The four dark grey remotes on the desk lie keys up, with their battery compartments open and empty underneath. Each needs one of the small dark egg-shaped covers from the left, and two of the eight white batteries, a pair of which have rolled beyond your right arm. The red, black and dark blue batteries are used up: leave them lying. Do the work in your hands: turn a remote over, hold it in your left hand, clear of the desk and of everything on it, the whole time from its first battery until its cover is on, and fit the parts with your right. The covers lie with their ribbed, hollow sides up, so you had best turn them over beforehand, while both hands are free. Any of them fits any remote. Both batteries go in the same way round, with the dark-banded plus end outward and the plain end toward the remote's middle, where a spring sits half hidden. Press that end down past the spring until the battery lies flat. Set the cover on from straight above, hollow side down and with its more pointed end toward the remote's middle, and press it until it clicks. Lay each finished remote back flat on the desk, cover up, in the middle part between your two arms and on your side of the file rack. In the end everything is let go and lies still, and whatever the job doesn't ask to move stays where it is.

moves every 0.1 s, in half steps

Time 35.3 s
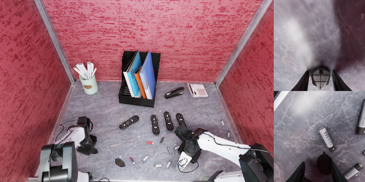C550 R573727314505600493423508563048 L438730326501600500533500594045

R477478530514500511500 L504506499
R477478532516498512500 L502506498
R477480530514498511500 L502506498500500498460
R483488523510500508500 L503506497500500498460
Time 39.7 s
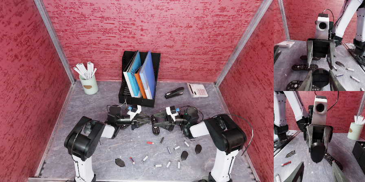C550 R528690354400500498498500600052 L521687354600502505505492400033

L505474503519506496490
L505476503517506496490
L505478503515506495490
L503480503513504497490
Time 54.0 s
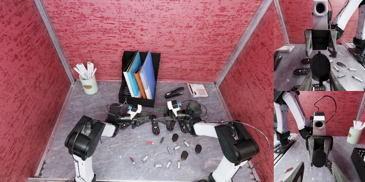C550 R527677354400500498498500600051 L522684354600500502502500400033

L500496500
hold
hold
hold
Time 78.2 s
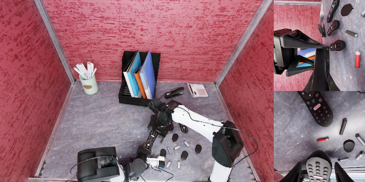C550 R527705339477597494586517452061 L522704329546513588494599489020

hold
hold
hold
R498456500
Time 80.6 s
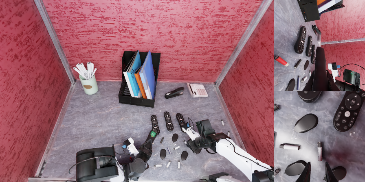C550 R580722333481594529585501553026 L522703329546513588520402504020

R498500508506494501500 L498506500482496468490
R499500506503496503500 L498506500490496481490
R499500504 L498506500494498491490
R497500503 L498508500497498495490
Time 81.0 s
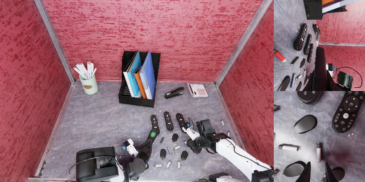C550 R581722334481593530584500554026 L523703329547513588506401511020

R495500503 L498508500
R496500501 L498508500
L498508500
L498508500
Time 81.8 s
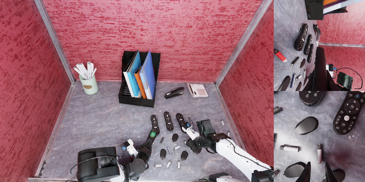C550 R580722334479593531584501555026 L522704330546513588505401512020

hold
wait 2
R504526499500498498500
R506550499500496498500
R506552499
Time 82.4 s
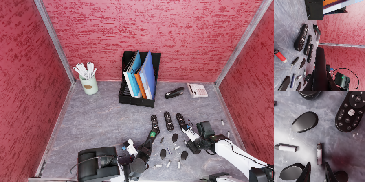C550 R581727332480594528583501555026 L522704330546513588505401511020

R500536508
R496510520508496502500
R493502521510496502500
R494502519510498502494
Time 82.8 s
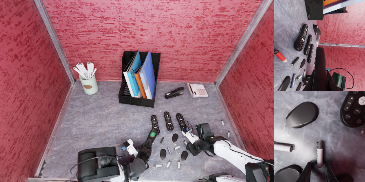C550 R581730331480594527583502555026 L522704330546513588505401511020

R494502519508498502494
R495502515506498501500
R496502511
R496502511
R496502511
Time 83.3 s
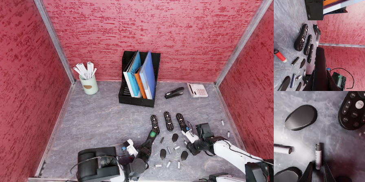C550 R581730333480594529583501556020 L522704330546513588505401511020

R496502511504498501479
R496502511504498501479
R497498505502498500491
R497498503502498500491
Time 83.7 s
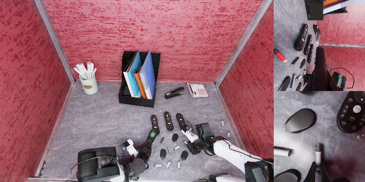C550 R581730334479593530583500556009 L522704330546513588505401511020

R498498500500498500491
R498488500
R498476500
R498456500
R497436503
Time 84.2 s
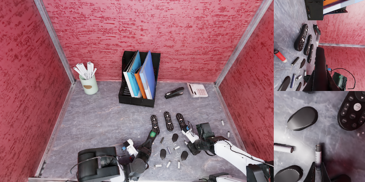C550 R581727333480593530583501556009 L522704330546513588505401511020

R470410508491516504491
R442396502476536507491
R418394493464554507491
R415404484454568505491
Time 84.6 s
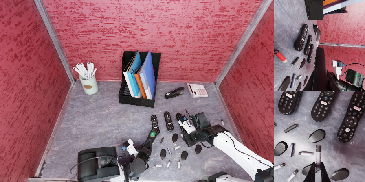C550 R569710337477594526588508547009 L522704330546513588506401511020

R421422475449578499491
R422428473448582495491
R420430475451584492491
R417428478452584488491
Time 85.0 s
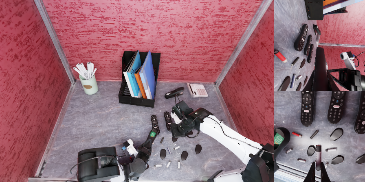C550 R552697337481598511598517514009 L522704330546513588506401511020

R412440479454584484491
R407454476455584482491
R401484473456584478491
R400506472456582476491
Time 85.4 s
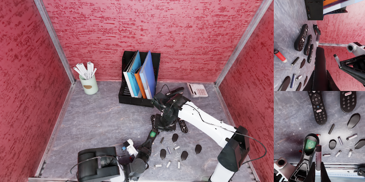C550 R532691338487599498596512476009 L522704330546513588506401511020

R440520473468562479491
R481524473479542483491
R516514475486524487491
R518508483492514490491
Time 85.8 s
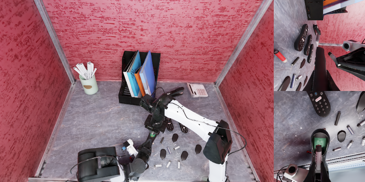C550 R524694336491599490591504458009 L522704330546513588506401511020

R515504487496508491491
R514500491498506491491
R514500493497504493491
R512498492497504493491
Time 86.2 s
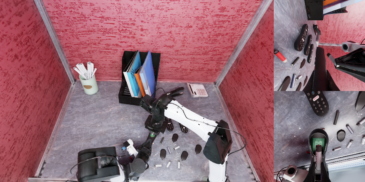C550 R525695335491599489590503456009 L522704330546513588506401511020

R512498492497504493491
R512498492497502493491
R509498494
R507498495
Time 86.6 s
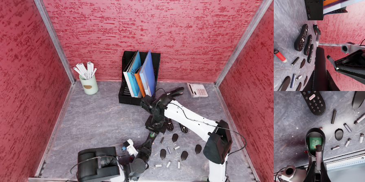C550 R526695334493599487589500455009 L522704330546513588506401511020

hold
hold
hold
hold
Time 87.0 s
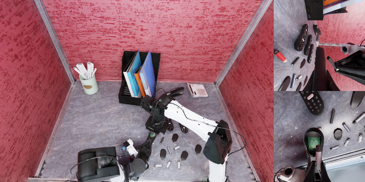C550 R527695334494599487589499455009 L522704330546513588506401511020

R497506503495500503491
R495512503487502505491
R491516502482502508491
R491516502482502506491
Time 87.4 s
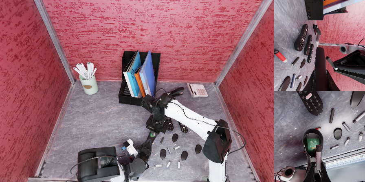C550 R527696335493598483588498453009 L522704330546513588506401511020

R489518502486498507491
R488518499491496506491
R490516500495496505491
R491518502495496505491
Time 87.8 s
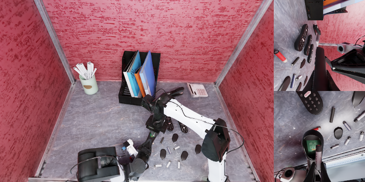C550 R527697334492598481588498453009 L522704330546513588506401511020

R493518505495498503491
R493518503495498503491
R495518503495498503491
R495518503495498503491
R495518503495498503491
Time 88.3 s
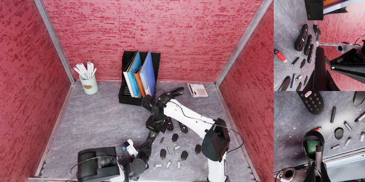C550 R526698335492598481588498453009 L522704330546513588506401511020

R495514503
R496512501
R498508500 L502494500
R498504500 L502492500
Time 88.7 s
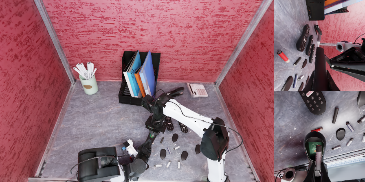C550 R526699335490597479589499454009 L522705329546514588508401512020

L502492502
L502492502
R502496498 L500494500
R502496498 L500498500
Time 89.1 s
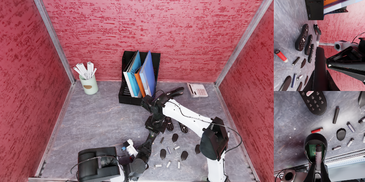C550 R526700335490597479589499454009 L522704329546513588506401512020

R502496498
R502496498
R502496498
R502496498
R502496498
R502496500
R503496503
R502492502500500500514
R501490504500500500508
R500490502500500500506
R497492505
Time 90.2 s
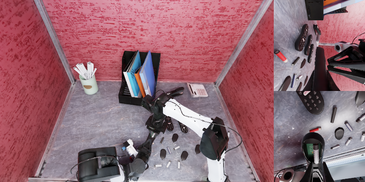C550 R526699335491597477588497454017 L522704329546513588506401511020

R494490509515498497500
R494486511526498491500
R494486511526498491500
R492486510521498496500
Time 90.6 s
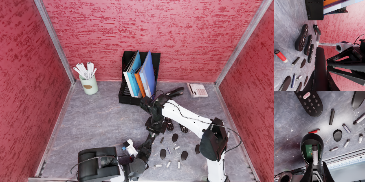C550 R527700334497598482589495455017 L522704330546513588506401511020

R494484511518500502500
R495484513516502503500
R494484511513502505500
R494486511511502504500
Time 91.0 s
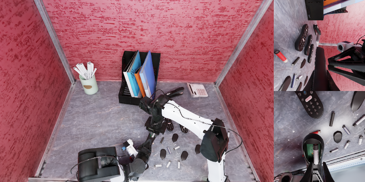C550 R527699335497599486589497455017 L522704330546513588506401511020

R494490507509502504500
R495494503
R496498501
hold
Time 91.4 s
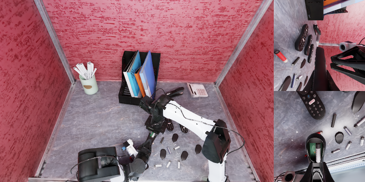C550 R526698336495599489589499454017 L522704330546513588506401511020

hold
hold
hold
R498506498498498500489
R499510496498498500489
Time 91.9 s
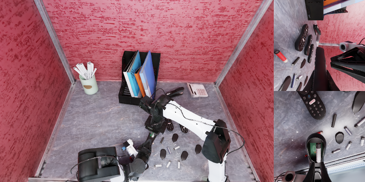C550 R526698336495599490589500454007 L522704330546513588506401511020

R499514496
R499520496
R498520498
R497520497
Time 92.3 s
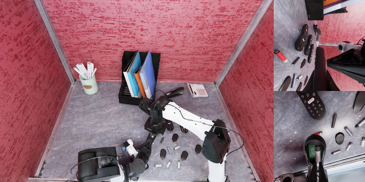C550 R526700336496599489589499454003 L522704330546513588506401511020

R495540493 L500482500
R494552491 L500470500
R494560489 L502456500
R496556489 L503444503502500490490
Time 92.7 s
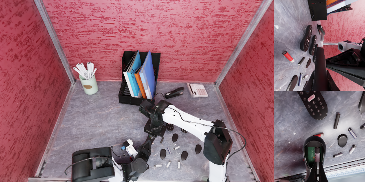C550 R525705335494599491589502455003 L521706329546520587516402514020

R500548492 L507440504504498482490
R503540495495500495500 L509434506507496475490
R505534497495500495500 L512430509509494469490
R507532497495500493500 L514426509509494465490
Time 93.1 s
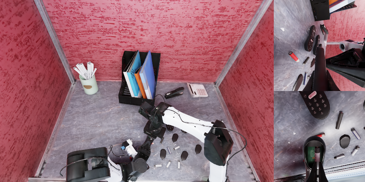C550 R525706334493599491589503455003 L520708328545524586522404516020

R507530497491500486500 L514426509509494465490
R507530497488498479500 L514426511509494465490
R507530497483498472500 L514426511509494465490
R507532497482496468500 L514432509509496467490
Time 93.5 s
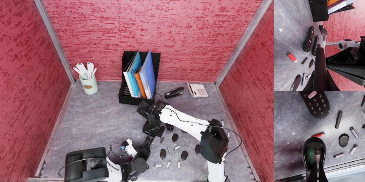C550 R524706334498599488590497456003 L520706329545523587520403515020

R511532494483496466500 L515440507509498469490
R514536493481496465500 L517442506508498471490
R514536493485498472500 L517444506508500471490
R511538494488498479500 L515446505508500473490
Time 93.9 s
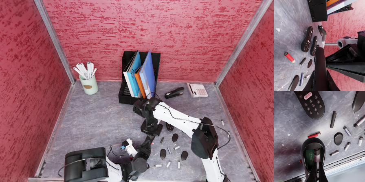C550 R524705335508598484589486457003 L520705329545522587518403515020

R509530494491498484500 L513458505506500473490
R507526497491498486500 L511468504505500475490
R505524497490498488500 L509478504505500478490
R502528498490500488500 L507490504504500482490
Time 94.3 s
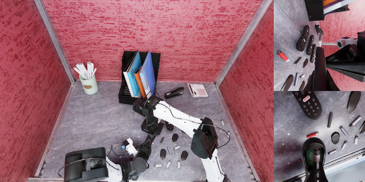C550 R525701335510598484589484457003 L521702329546518587513402513020

R502530498490500490500 L505502503503500486490
R500530500490500492500 L503512503502498490490
R498526500489500494500 L502518500502500492490
R496524499489500494500 L500518500
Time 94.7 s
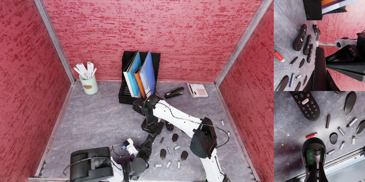C550 R526700336512598485589482457003 L522701330546513588506401512020

R496528499489500496500 L500520500
R495532497489500496500 L498524498
R495534497489500496500 L498526498497502505490
R495534497489500496500 L498526498497502505490
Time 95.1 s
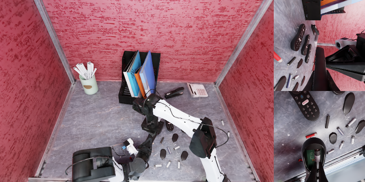C550 R526699336513598485589482457003 L522701330546512588504401511020

R495534497489500496500 L498526498497502505490
R495536495488500497500 L498526498496502507490
R493534494488500497500 L497524497498502508490
R493532494488500497500 L497522497498502508490
